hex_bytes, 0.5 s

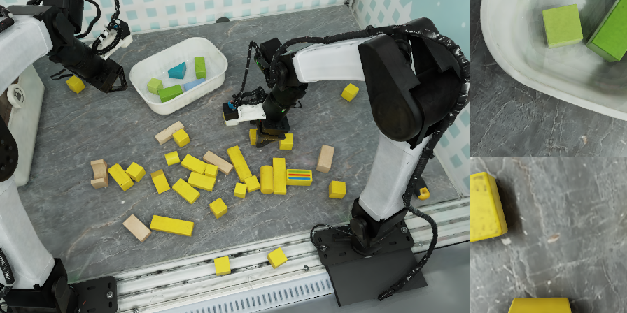R 57 675 440, -34 94 -5, -16 -1 99, 63. L -277 582 520, 22 92 33, 82 0 -57, 40. Camera 701, 0 88 48, 100 0 0

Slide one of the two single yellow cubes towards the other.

7FD7FA7FD8008008005496DF5CD62A9BC8C347D951
